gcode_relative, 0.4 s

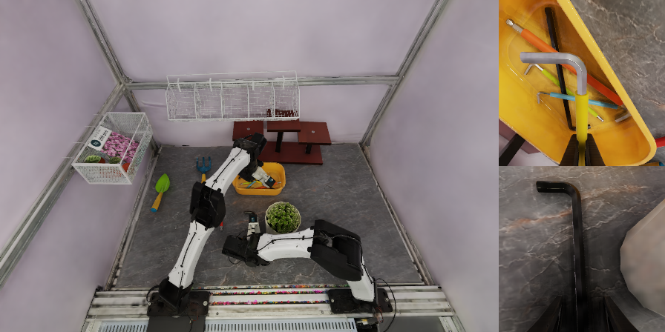R 212 38 16, 59 -9 -81, -2 -100 9, 39. L 471 48 96, 21 -7 -98, -76 61 -21, 9. Camera -109 59 884, 63 0 -78, -1 -100 -1

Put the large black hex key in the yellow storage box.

T1 G91 G1 X-0.1 Y0.5 Z0.3 A0.0 B0.0 C0.0 S40.1
T2 G91 G1 X-0.5 Y-0.1 Z-0.4 A-0.2 B0.1 C0.1 S0.0
